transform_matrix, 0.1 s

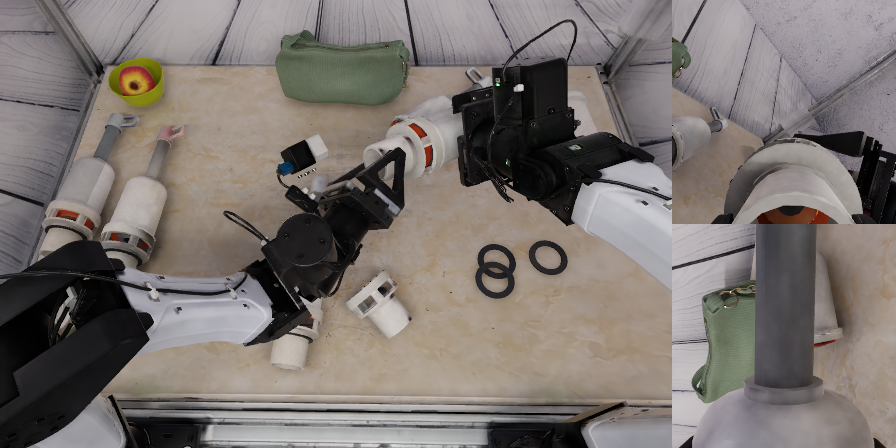R 423 -173 200, 75 16 -64, -61 -21 -76, 71. L 344 -51 226, 86 -50 10, -36 -45 82, 51. Camera 5 1 695, 47 2 -88, 1 -100 -1
right matrix: 0.258 -0.608 0.751 0.423 -0.964 -0.214 0.157 -0.173 0.066 -0.764 -0.641 0.200; gripper: 0.071
left matrix: 0.365 -0.363 0.858 0.344 0.736 -0.451 -0.504 -0.051 0.570 0.815 0.103 0.226; gripper: 0.051

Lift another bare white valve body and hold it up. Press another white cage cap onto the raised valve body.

right matrix: 0.396 -0.591 0.703 0.407 -0.918 -0.242 0.314 -0.133 -0.015 -0.770 -0.638 0.204; gripper: 0.054
left matrix: 0.317 -0.294 0.902 0.319 0.718 -0.547 -0.431 -0.025 0.620 0.784 0.038 0.233; gripper: 0.034
